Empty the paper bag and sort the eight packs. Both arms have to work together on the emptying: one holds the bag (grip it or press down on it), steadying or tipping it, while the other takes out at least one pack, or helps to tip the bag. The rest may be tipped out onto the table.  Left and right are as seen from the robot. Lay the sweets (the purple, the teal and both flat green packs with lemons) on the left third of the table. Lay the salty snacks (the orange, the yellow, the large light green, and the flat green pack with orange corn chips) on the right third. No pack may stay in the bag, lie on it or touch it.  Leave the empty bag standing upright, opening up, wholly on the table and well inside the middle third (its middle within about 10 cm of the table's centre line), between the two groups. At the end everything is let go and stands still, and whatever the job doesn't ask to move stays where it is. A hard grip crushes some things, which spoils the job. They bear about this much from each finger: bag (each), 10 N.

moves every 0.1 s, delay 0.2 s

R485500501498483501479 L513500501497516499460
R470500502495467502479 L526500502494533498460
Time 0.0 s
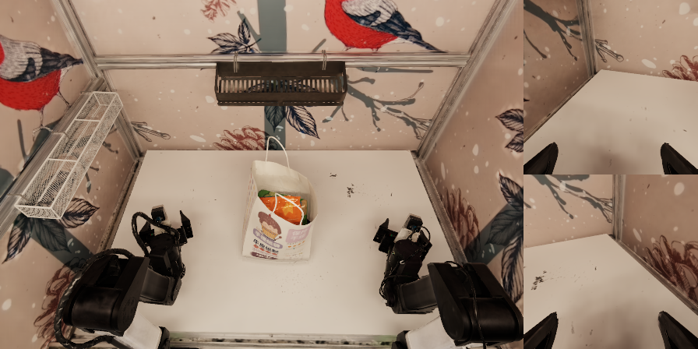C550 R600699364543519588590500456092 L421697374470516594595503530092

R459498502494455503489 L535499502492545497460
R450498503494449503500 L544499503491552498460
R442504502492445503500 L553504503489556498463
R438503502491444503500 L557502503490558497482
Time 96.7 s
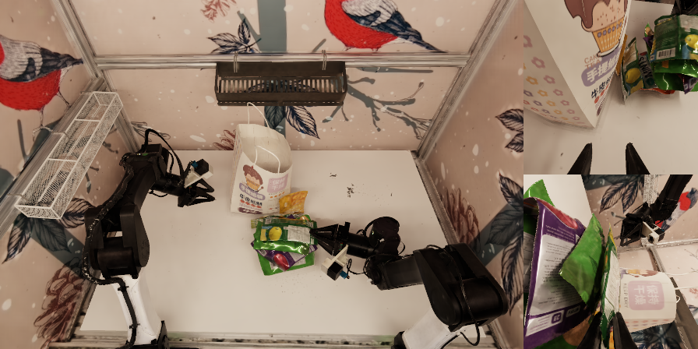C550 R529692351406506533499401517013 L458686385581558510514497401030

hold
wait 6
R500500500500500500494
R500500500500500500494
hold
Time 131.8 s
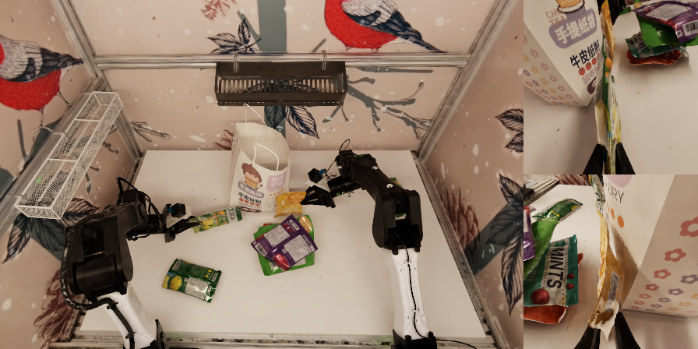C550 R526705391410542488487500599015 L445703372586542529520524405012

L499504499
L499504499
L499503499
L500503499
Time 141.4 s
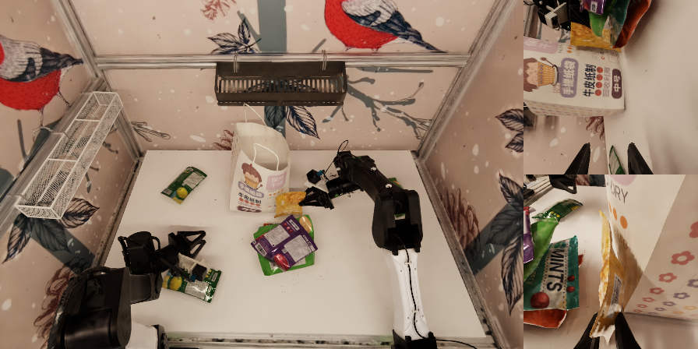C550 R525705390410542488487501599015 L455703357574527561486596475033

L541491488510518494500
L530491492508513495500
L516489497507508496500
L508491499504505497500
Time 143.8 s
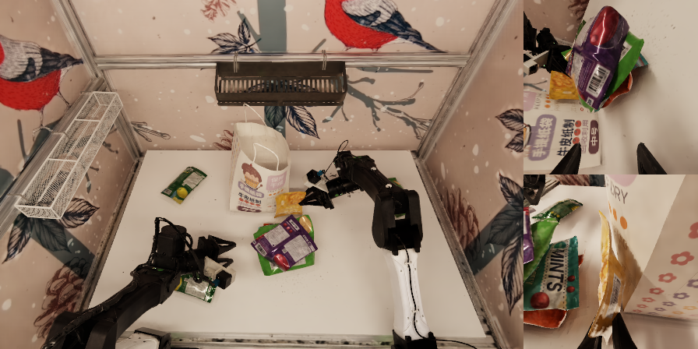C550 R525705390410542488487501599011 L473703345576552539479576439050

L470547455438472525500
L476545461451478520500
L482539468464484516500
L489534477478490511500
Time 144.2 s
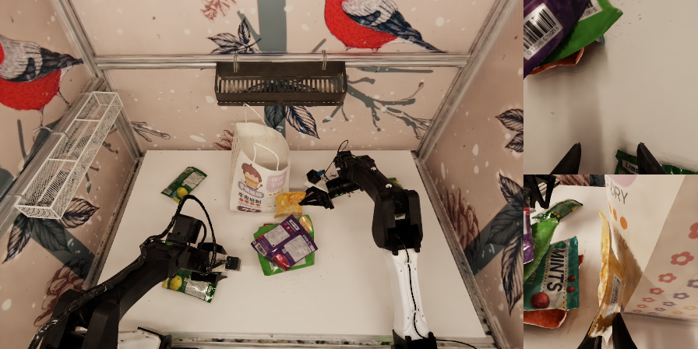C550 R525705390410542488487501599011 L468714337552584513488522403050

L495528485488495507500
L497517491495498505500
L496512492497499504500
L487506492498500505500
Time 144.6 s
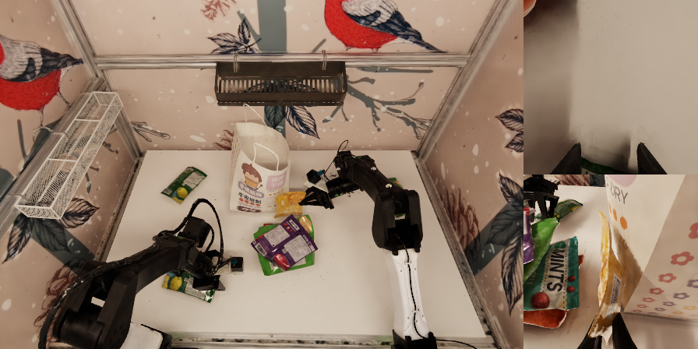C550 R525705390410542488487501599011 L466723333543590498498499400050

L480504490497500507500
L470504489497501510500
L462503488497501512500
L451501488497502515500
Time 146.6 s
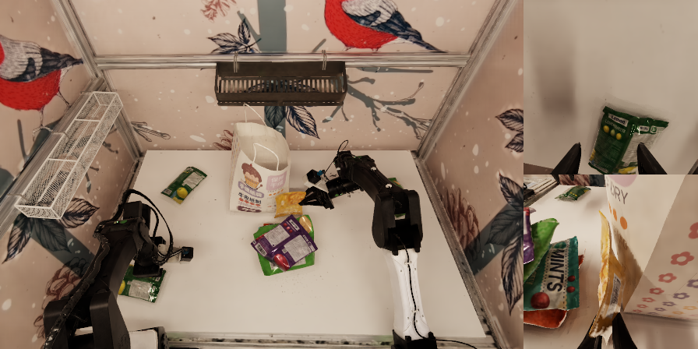C550 R525705390410542488487501599011 L419706338499599511510511401050

L483464476500477500500
L492481479497486500500
L498491481495492500500
L500498484495497500500
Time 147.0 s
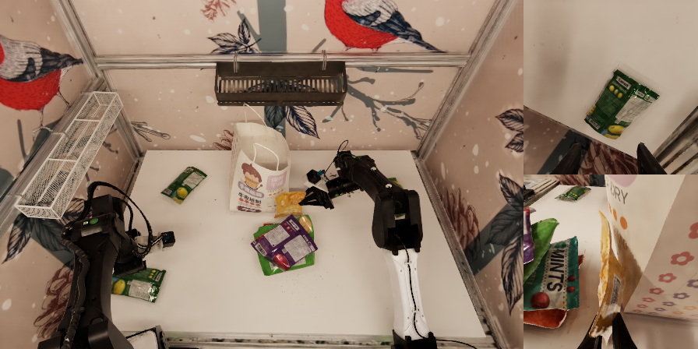C550 R525705390410542488487501599011 L411692335495598517536518408050

L500498486495498500500
L499498488496499501500
L499498489497499501500
L498498491
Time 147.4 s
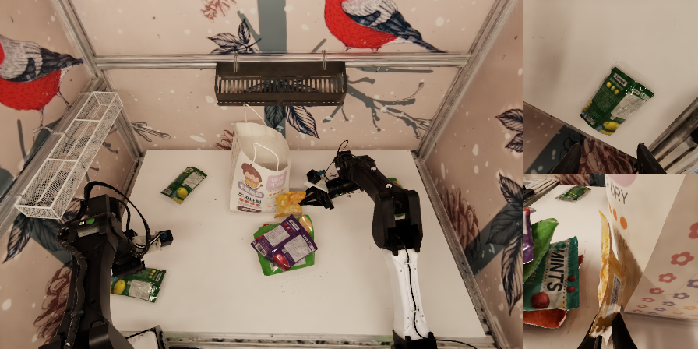C550 R525705390410542488487501599011 L411691333496599516540516410050

L498498493
L499499496
hold
hold
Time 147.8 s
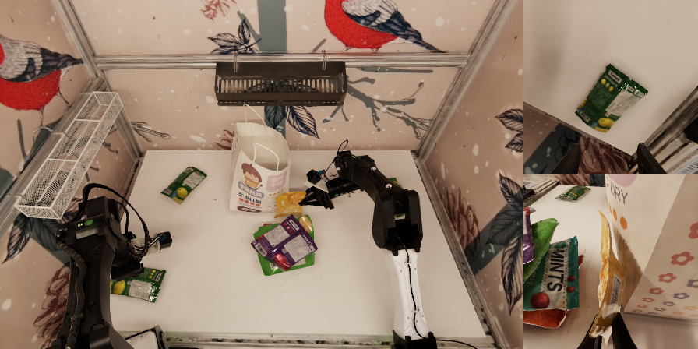C550 R525705390410542488487501599011 L411690331496599514541514410050

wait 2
R506497497
R512494494501501500500
R523492494501504500500
R532490494502506500500
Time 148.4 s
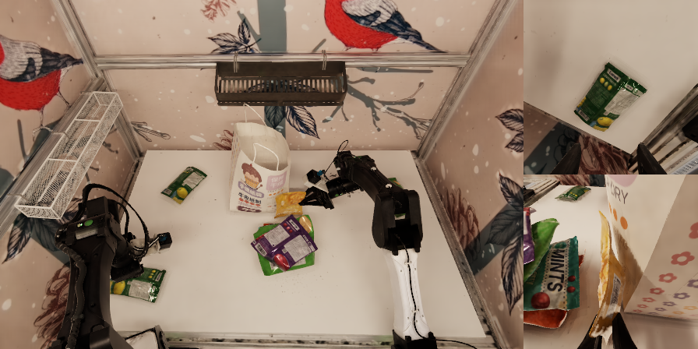C550 R525705390410542488487501599011 L411690331495599513541514410050

R545489499504510501500
R551488503507512501500
R549487504508512501500
R544486505509511501500
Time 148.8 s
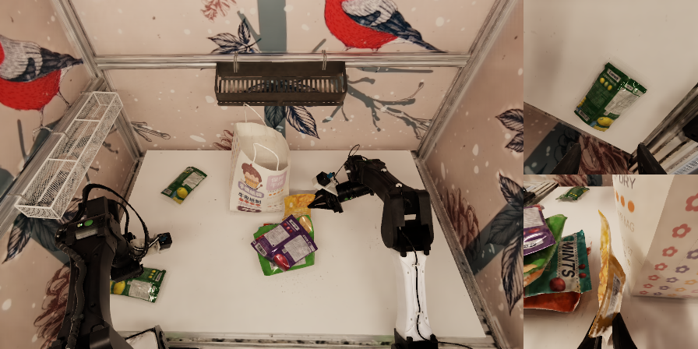C550 R534705387409541493494504600011 L411690331495599513541514410050

R526487503508506501500
R512489501507503501500
R503490500505500501500
R500491498504500501500
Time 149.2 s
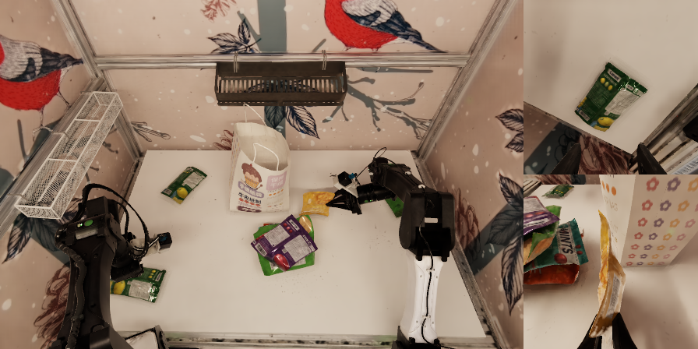C550 R547704388409541505505500600011 L411690331495599513541514410050

R500490498504500501500
R500490498504500501500
R500491499503500501500
R500493500
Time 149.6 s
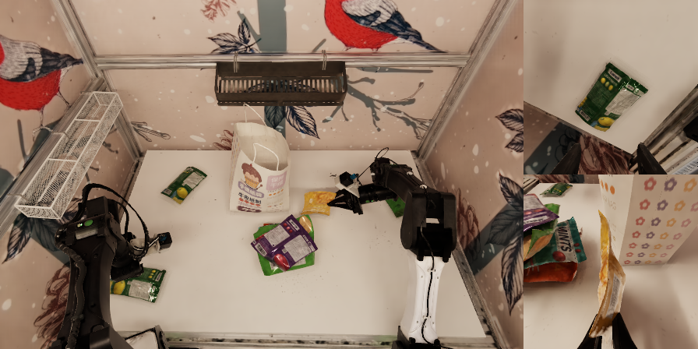C550 R548703388409541506506499600011 L411690331495599514541514410050

R500497500
hold
hold
R511499501510503498500
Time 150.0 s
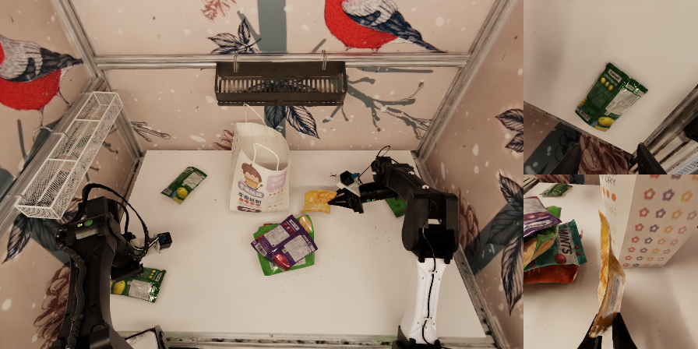C550 R548702388409541507505496600011 L411690331495599514541514410050

R523497502520507496500
R536495505533511492500
R548492515543515488500
R552496523548516483500
R551500528549517479500
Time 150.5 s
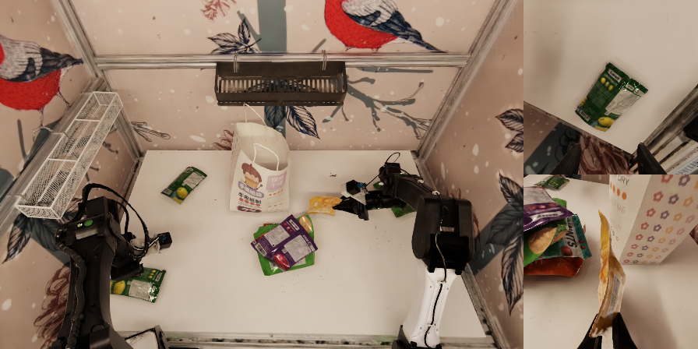C550 R553701383411541518510480597011 L411690331495599514541514410050

R549506531548517474500
R548508531547517471500
R546509533545517465500
R546509533544518462500
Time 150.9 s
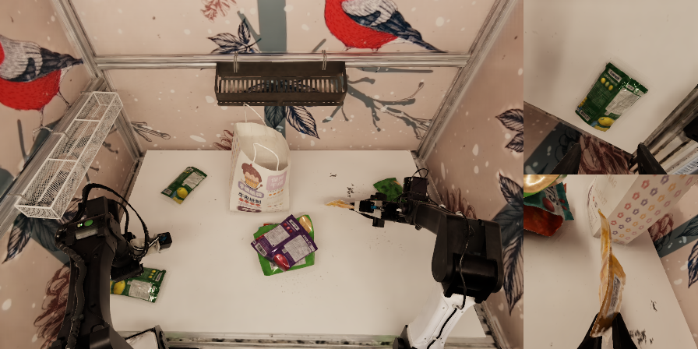C550 R565703382423543547516441579011 L411690331495599514541514410050

R544510533541519461500
R544511532539519463500
R537508530530516471500
R530508528522513480500
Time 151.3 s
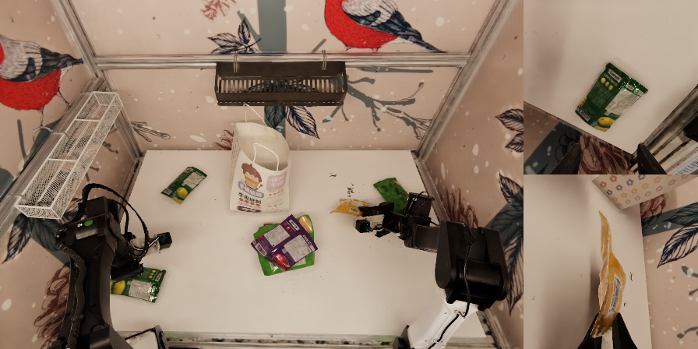C550 R574712384443544569501416554011 L411690331495599514541514410050

R523509523515511487500
R518511518510509492500
R515509514507508494500
R513507512505507495500
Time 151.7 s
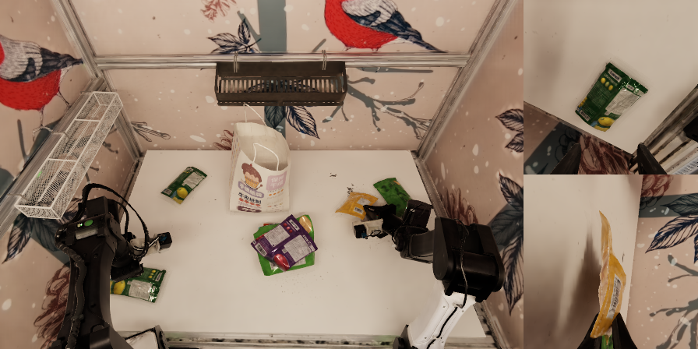C550 R579716388456540580488409539011 L411690331495599514541514410050

R512506510503507496500
R511506509503507497500
R511506509503506497500
R511506509503506497500
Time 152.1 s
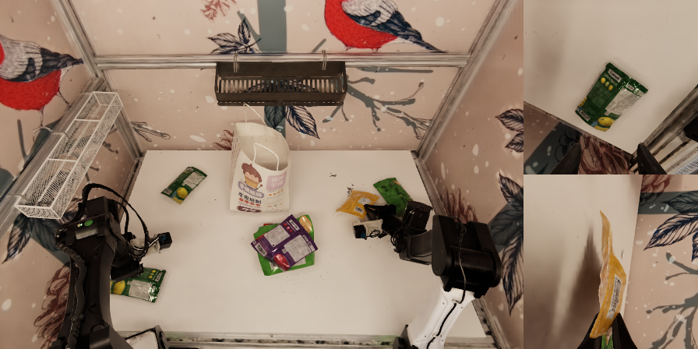C550 R580716389458538582487408537011 L411690331495599514541514410050

R509504507502505498500
R507503505501505498500
R505501503500503499500
R503501502
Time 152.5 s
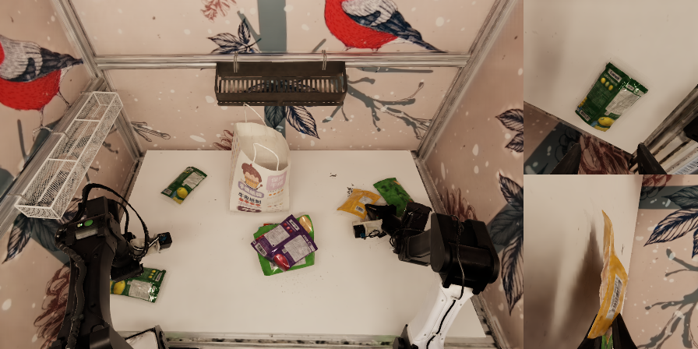C550 R581718390461537584486407535011 L411690331495599514541514410050

hold
hold
hold
R501504499492501498524
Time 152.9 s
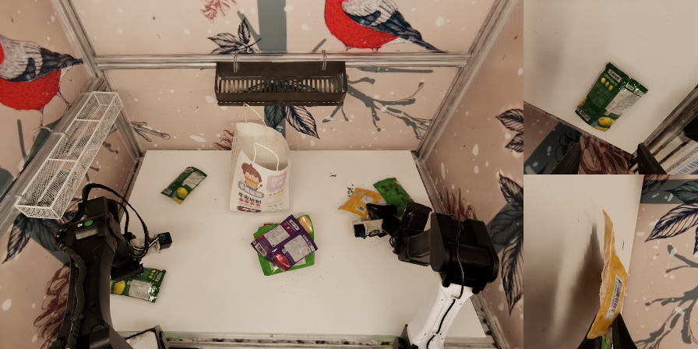C550 R582718391463538585486407535011 L411690331495599514541514410050

R501508497484501496524
R503507493480502496514
R505500488481502497500
R506495478487501498500
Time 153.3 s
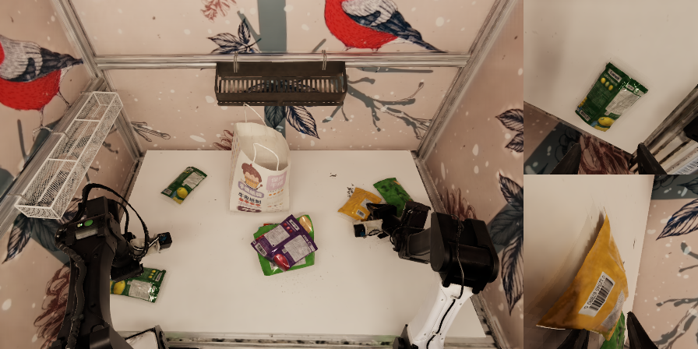C550 R584721390466546582486411544034 L411690331495599514541514410050

R508495470491501500500
R510489463497499501500
R514485458501499502500
R504468457511493507500
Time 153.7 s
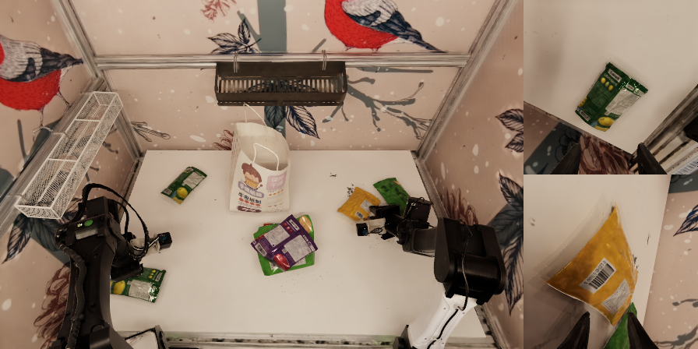C550 R586721385469557576488418556034 L411690331495599514541514410050

R493454459520488511500
R469450457524477514500
R450450456526468515500
R433456454524461515500
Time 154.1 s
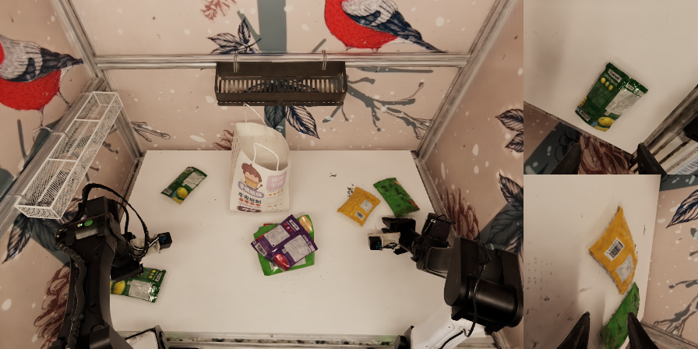C550 R590715372467550580494414551034 L411690331495599514541514410050

R427462450522458514500
R424469450520458511500
R421473449519457510500
R420480454518459507500
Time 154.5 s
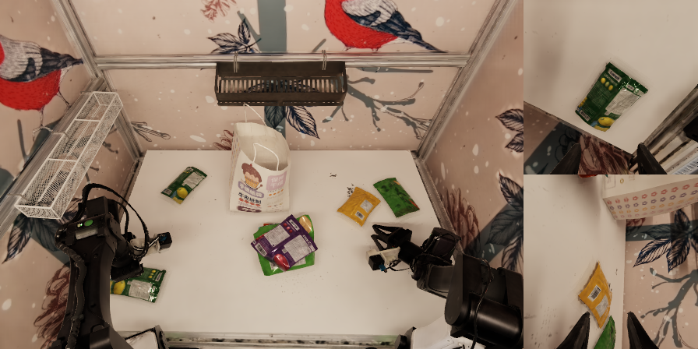C550 R575706359439528574495405532034 L411690331495599514541514410050

R424486458517461506500
R438492468513469504500
R453495475510477503500
R468493482509484502500
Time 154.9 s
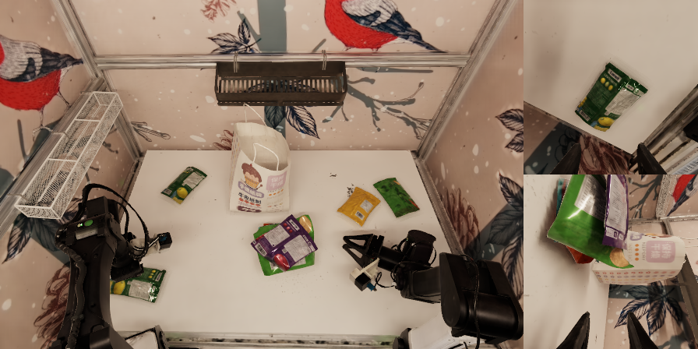C550 R551703348413515547491402515034 L411690331495599514541514410050

R475495484506487502500
R485496487504490501500
R492497490502493501500
R496497493501495501500
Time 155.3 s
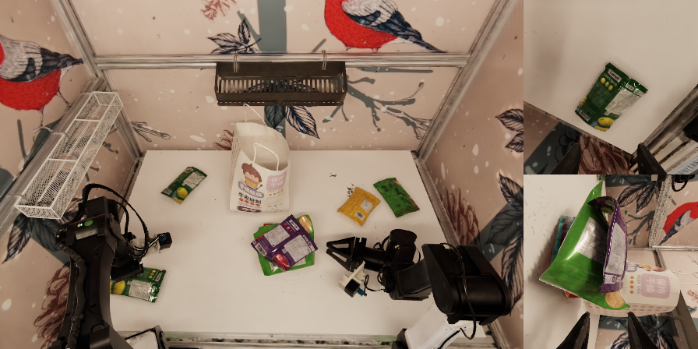C550 R541703345407512534490401506034 L411690331495599514541514410050

R496497493501495501500
R496497493501495501500
R496497493501495501500
R497497494501496501500
R498498496
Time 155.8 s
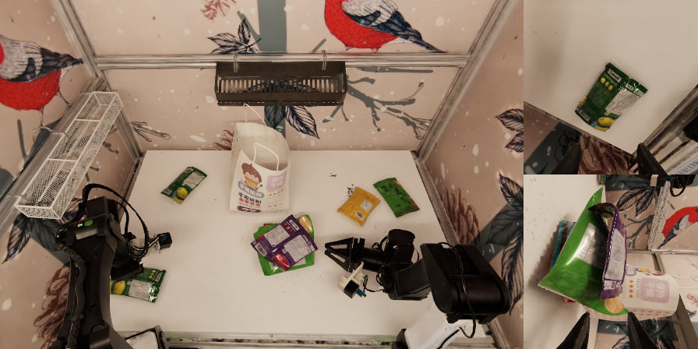C550 R540703344406511532490401506034 L411690331495599514541514410050

R499498498
hold
hold
hold
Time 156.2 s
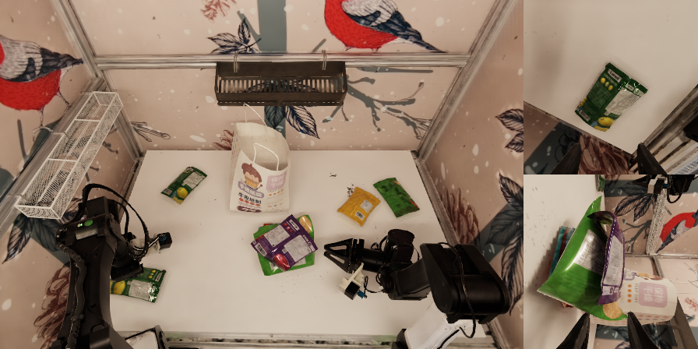C550 R539702343405510529491401505034 L411690331495599514541514410050

hold
R495500503504498500500
R489502505507497500500
R485503507510495500500
R484504508511495500500
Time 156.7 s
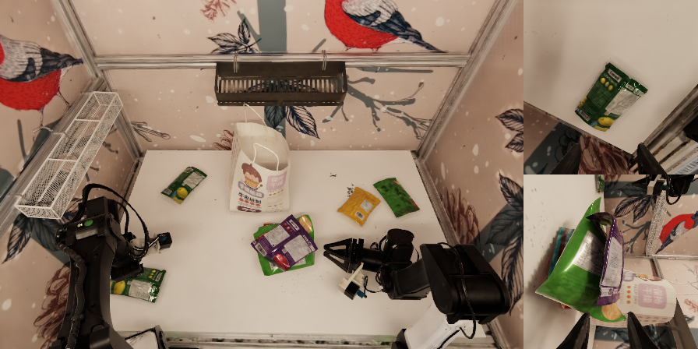C550 R538702343405510528491400503034 L411690331495599514541514410050

R484501509511497500500
R484499509511497501500
R485497508509499501500
R486495509506501500500
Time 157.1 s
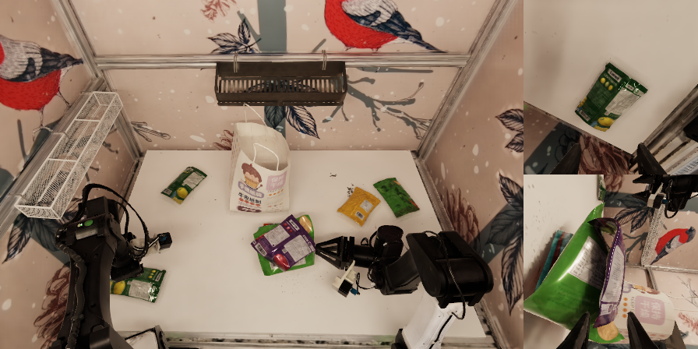C550 R533703344403507521491401494034 L411690331495599514541514410050

R490489508504503500500
R493486508501504500500
R498482508500505500500
R499481508499504500500
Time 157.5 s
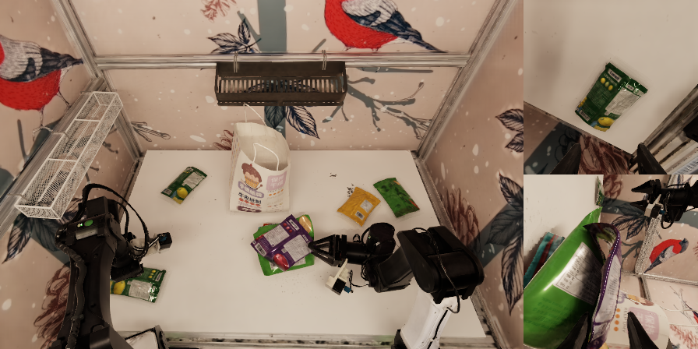C550 R528701345402506517492401487034 L411690331495599514541514410050

R500489508498504500500
R501497507497504499500
R501502506497504499500
R501501506498504500500
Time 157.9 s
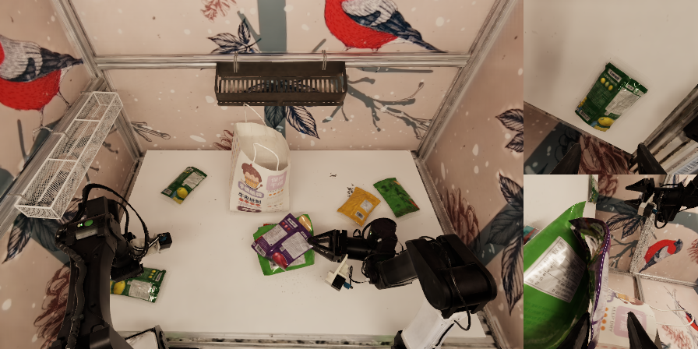C550 R527696346402505518492401485034 L411690331495599514541514410050

R501499506499504500500
R501499506500504500500
R501499505500503500500
R501499504
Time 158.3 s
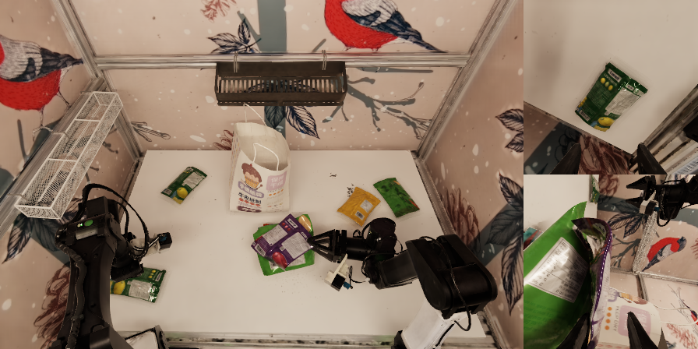C550 R527696346402506519492401488034 L411690331495599514541514410050

R500498502
R500498501
hold
hold
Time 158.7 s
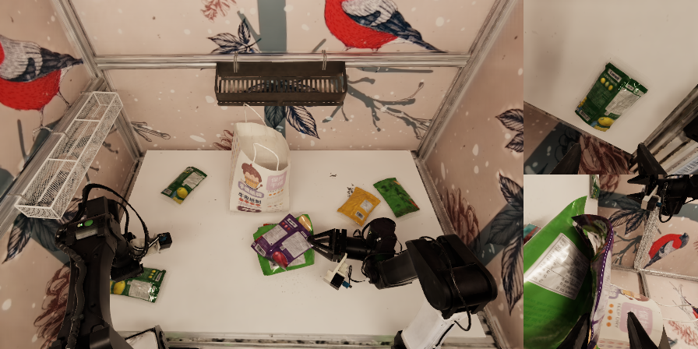C550 R527696347402506521491401489034 L411690331495599514541514410050

hold
R500498500504499500477
R499497500507499499477
R499496500510498499487
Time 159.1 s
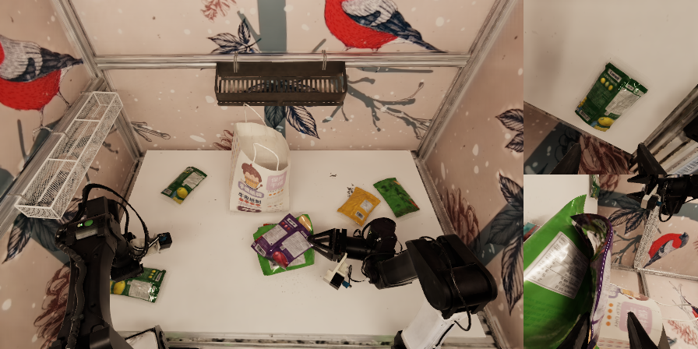C550 R527696347402506521491401488030 L411690331495599514541514410050

R498496500511497498500
R498497500509497498500
R499499499506498499500
R499502497502498499500
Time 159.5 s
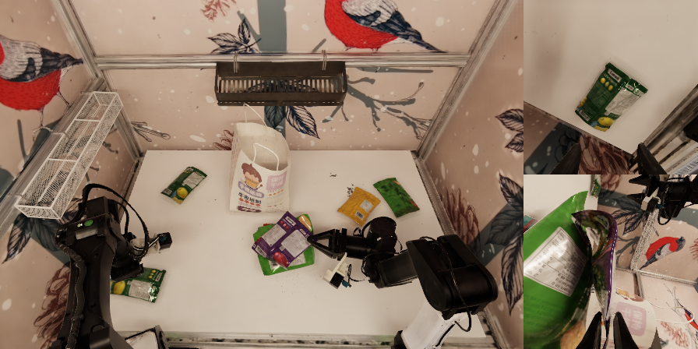C550 R527695348402506521490402481013 L411690331495599514541514410050

R500503496
R500503497
R500503496
R500503497
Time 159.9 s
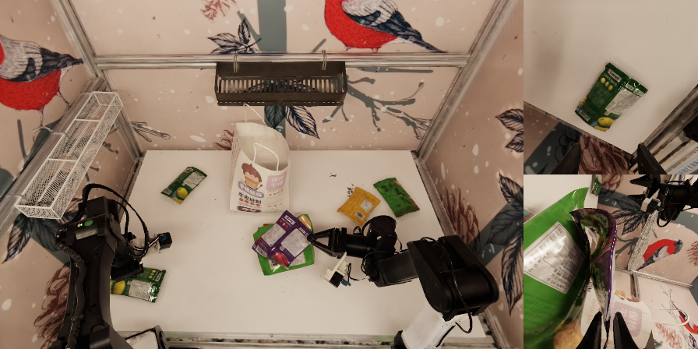C550 R527695348402506521490403478013 L411690331495599514541514410050

R500502497
R500502497
R500501498
hold
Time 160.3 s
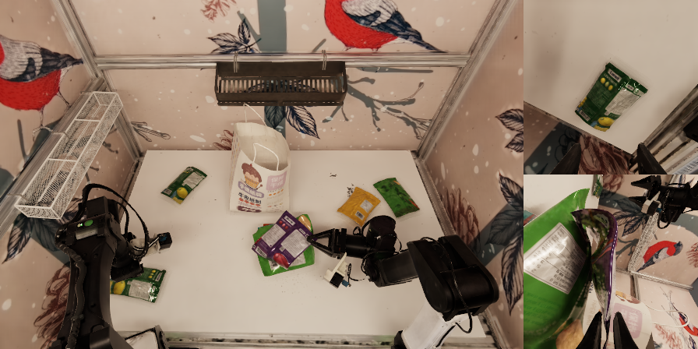C550 R527695348402506520489403477013 L411690331495599514541514410050

hold
hold
hold
R500498500
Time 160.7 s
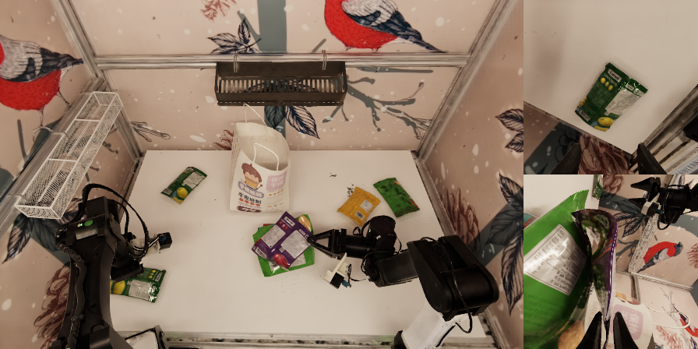C550 R527695347402506519489403478013 L411690331495599514541514410050

R500497500
R500497500
hold
hold
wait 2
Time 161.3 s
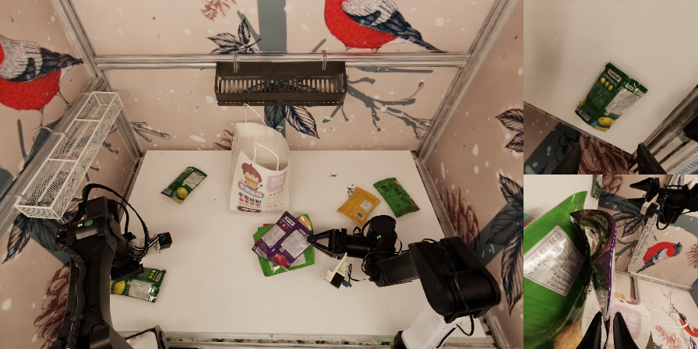C550 R527695347402506519489403478013 L411690331495599514541514410050

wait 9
R500500501500500500505
R500500501500500500505
hold
hold
hold
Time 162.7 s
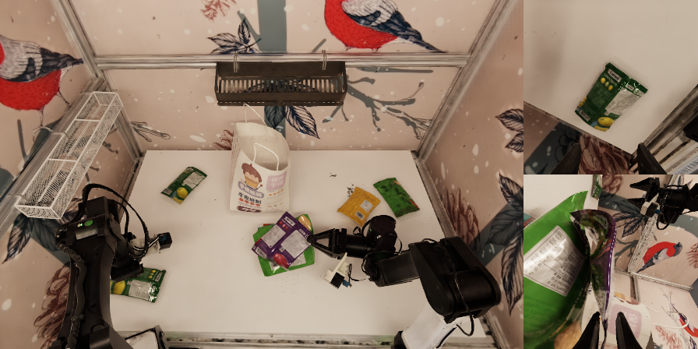C550 R527695347402506519489403478017 L411690331495599514541514410050

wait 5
R500500500500500500492
R500500500500500500492
R500500500500500500495
hold
hold
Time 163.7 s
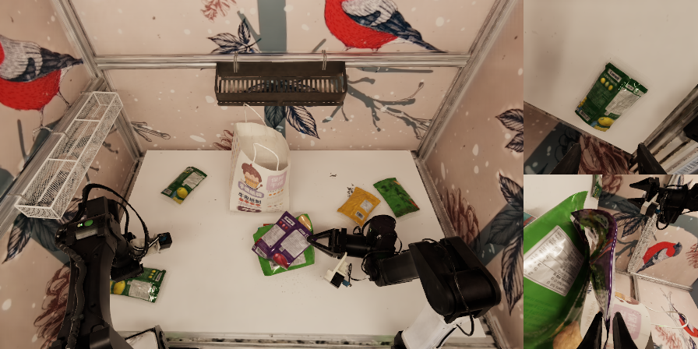C550 R527694347402506519490403477012 L411690331495599514541514410050

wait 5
R500500500500500500504
hold
hold
hold
hold
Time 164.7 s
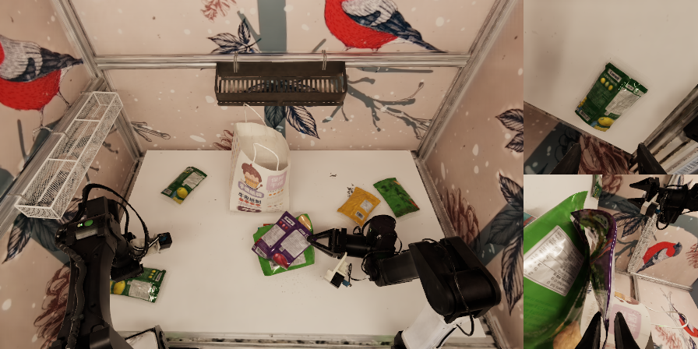C550 R527694347402506519490403477014 L411690331495599514541514410050

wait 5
R500500500500500500495
R500500500500500500495
hold
hold
hold
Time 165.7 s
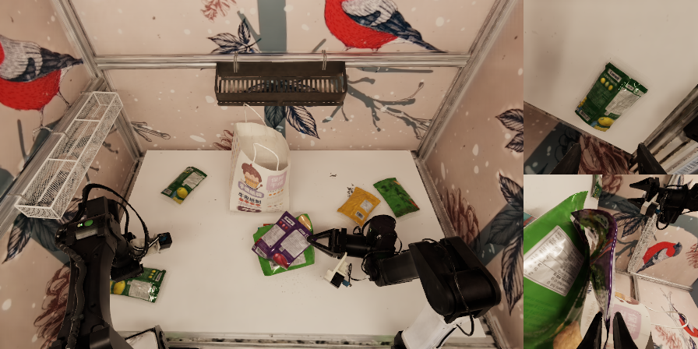C550 R527694347402506519490403477012 L411690331495599514541514410050

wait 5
R500495500
R500490500499501501500
R500483500498502502500
R500477500498503502500
R500472500497503502500
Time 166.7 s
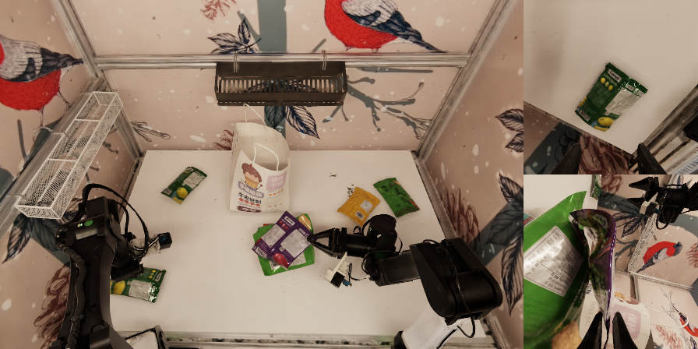C550 R527693347402506519490403478012 L411690331495599514541514410050

R499470501496504503500
R499479502496503502500
R499490503496503501500
R500498504497503500500
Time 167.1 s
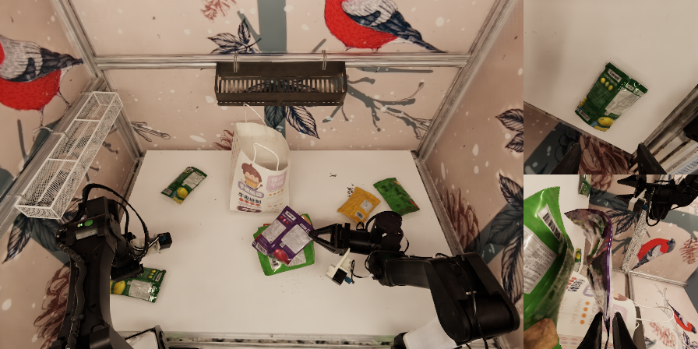C550 R527685346402503520492403479012 L411690331495599514541514410050

R500499504
R499497503
R499497503
R500496502
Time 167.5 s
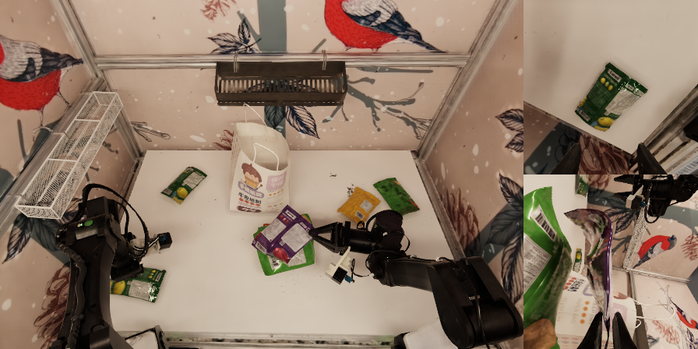C550 R527684347402504521492402483012 L411690331495599514541514410050

R500497502
R500497501
hold
hold
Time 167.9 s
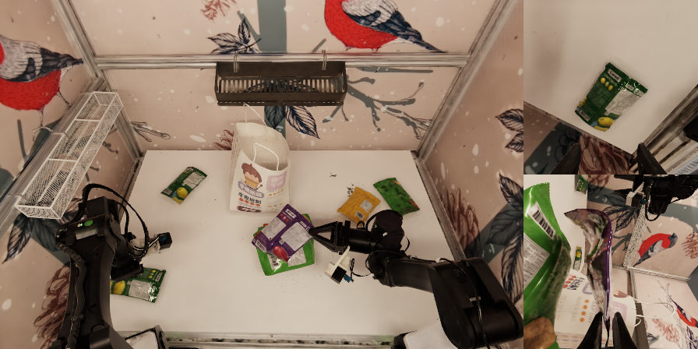C550 R527684347403504523492402483012 L411690331495599514541514410050

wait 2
R489498499500500500500
R479497499499502500500
R463495499498504499500
R454495502497507499500
